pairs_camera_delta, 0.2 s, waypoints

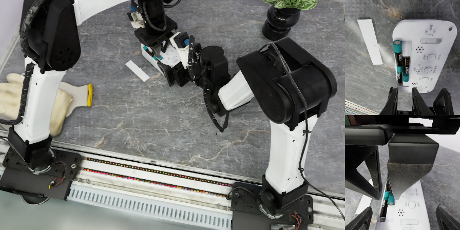R -2 -174 782, -64 -53 55, 74 -63 26, 91. L -38 -188 766, 7 48 87, 75 -60 27, 19. Camera 710, -1 -40 -92

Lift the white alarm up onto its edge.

R: position x=-1 y=+17 z=+31 rotation rx=-3.8 ry=+1.5 rz=-3.3 grip=-1 | L: position x=+0 y=+0 z=+0 rotation rx=+0.3 ry=+0.1 rz=-0.2 grip=-1
